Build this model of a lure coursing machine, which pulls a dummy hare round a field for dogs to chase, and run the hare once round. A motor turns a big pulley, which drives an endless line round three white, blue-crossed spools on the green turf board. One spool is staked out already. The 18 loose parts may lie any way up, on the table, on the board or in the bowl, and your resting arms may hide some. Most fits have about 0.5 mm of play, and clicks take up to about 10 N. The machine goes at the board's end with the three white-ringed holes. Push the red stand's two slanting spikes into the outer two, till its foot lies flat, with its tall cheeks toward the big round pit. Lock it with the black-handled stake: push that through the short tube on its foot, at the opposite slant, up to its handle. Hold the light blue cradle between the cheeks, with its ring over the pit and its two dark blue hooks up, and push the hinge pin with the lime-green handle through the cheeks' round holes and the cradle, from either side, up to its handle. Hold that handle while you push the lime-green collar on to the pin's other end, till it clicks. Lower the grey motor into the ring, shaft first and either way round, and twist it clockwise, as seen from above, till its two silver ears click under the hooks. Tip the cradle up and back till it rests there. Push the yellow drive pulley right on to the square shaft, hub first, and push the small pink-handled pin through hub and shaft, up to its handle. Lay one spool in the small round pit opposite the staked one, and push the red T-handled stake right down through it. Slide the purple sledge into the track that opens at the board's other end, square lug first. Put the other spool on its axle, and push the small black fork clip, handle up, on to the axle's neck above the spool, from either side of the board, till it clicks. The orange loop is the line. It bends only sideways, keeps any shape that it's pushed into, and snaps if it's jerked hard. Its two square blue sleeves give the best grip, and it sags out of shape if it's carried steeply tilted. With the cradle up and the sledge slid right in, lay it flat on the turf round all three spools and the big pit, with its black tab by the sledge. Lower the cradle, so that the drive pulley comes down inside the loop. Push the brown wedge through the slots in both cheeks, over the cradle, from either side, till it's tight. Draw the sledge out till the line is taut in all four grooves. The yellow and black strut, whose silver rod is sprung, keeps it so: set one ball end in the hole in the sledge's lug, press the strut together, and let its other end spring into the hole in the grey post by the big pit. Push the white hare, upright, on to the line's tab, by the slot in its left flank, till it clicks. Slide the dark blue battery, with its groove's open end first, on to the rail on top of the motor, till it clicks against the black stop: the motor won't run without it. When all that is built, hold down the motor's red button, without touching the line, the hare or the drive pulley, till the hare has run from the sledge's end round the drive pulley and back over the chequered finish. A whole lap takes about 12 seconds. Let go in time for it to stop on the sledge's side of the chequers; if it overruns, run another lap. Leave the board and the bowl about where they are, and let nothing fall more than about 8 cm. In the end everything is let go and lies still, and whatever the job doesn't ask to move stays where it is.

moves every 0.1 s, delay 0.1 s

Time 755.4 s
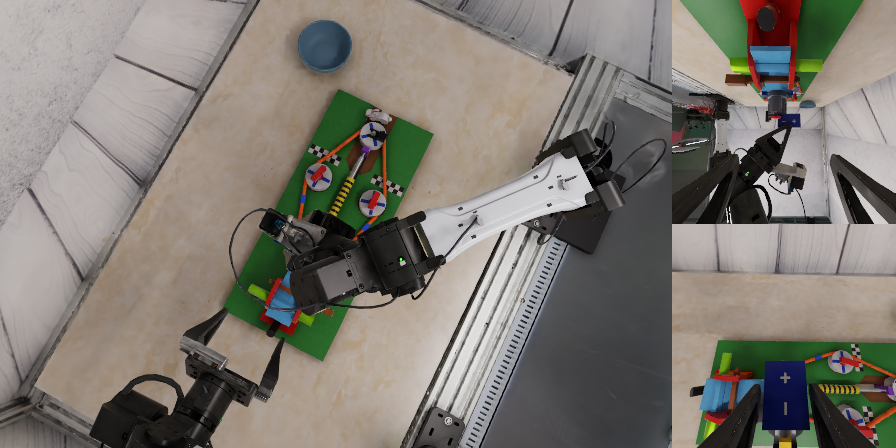C583 R485669265441575528544501590050 L471660230537556574410501544092

R500504500
hold
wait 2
R509488497501498498500
R517477494502496496500
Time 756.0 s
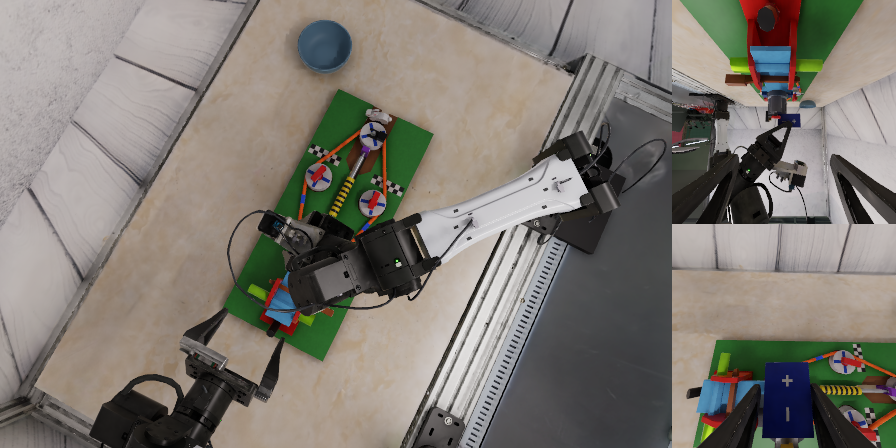C583 R484670265441576528544500590050 L471660230537556574410501544092

R527471495501490493500
R535470498501484490500
R540479502501479487500
R540482506500476487500
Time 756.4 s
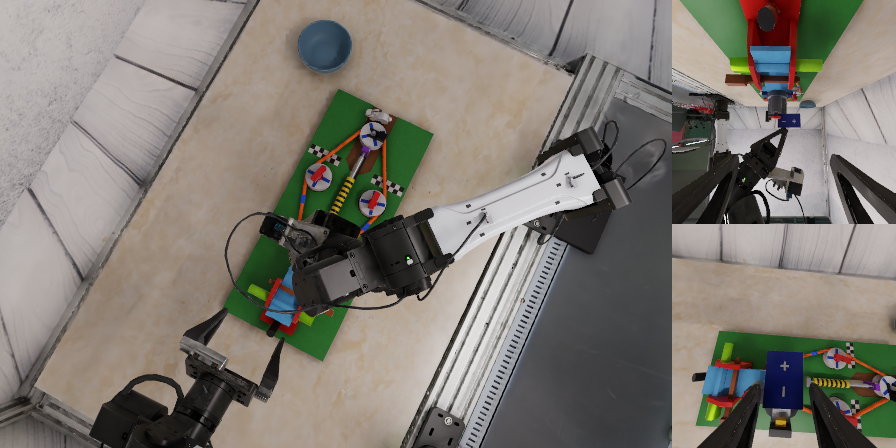C583 R489665264444579525536497593050 L471660230537556574410501544092

R537489508499475487500
R533496509499474487500
R530499506498472488505
R528499502498471490505
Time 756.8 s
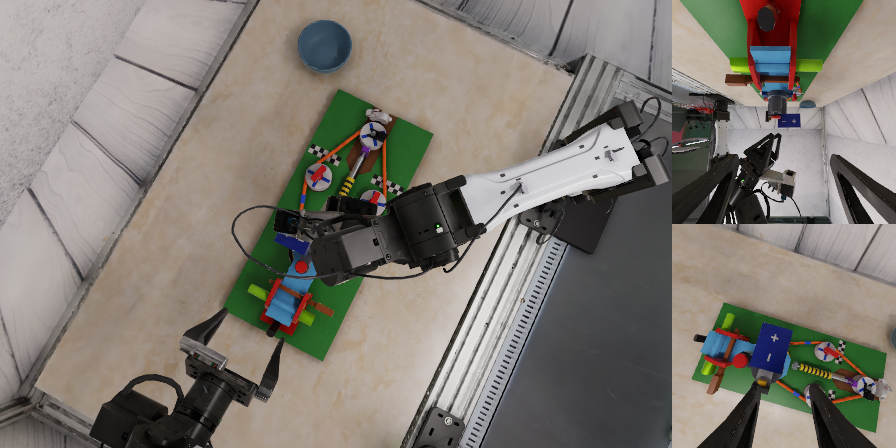C583 R496663267449585512514494599051 L471660230537556574410501544092

R526496500497470492510
R524494499496470494507
R522493499495470495511
R521494499494470496508
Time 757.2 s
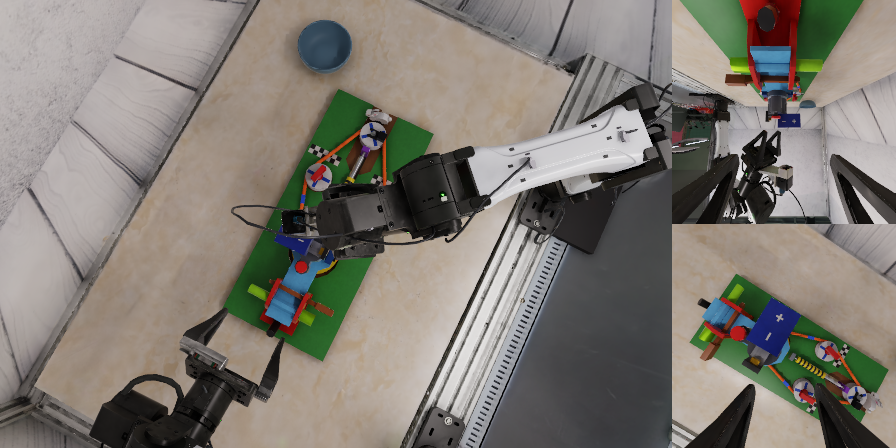C583 R501664270455589498489496599063 L471660230537556574410501544092

R518494497493470498512
R517494496493469499508
R515493494492469500511
R513492493491469502508
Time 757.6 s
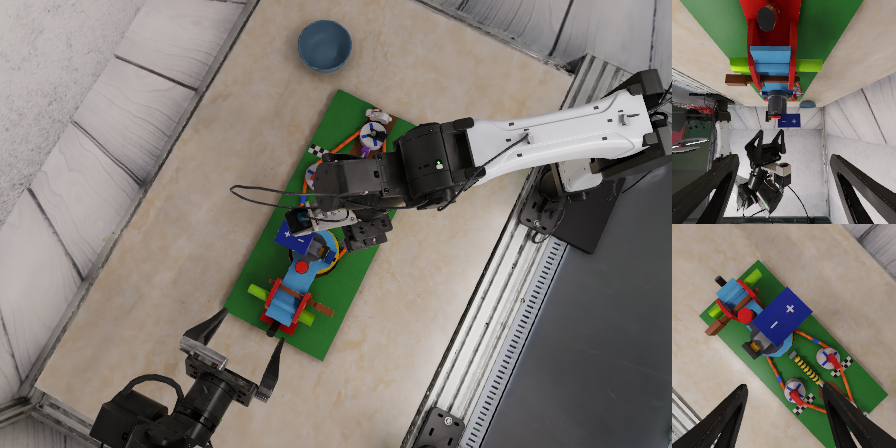C583 R502665272460590484464501593078 L471660230537556574410501544092

R510493492491469503512
R507494491490470504508
R503495490490470506506
R499497490489471507500
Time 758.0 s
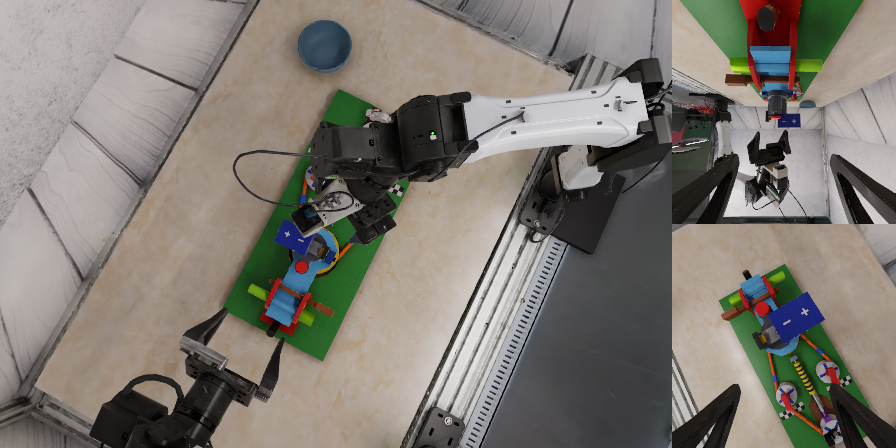C583 R502664273463587468441504581091 L471660230537556574410501544092

R495498489489471508500
R492497489489472509500
R489495488489475510500
R491495488489478509500
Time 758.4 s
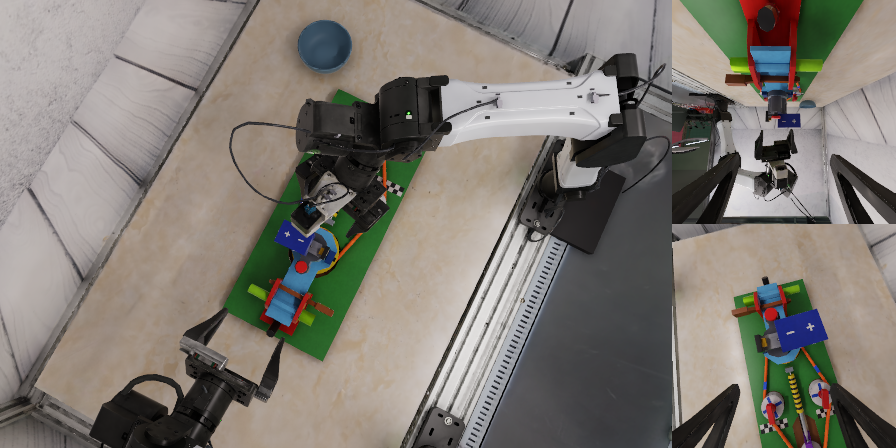C583 R498665273465582454424504564092 L471660230537556574410501544092

R494495488490482508500
R498494489491486506500
R499495489493489504500
R498496489493491503500
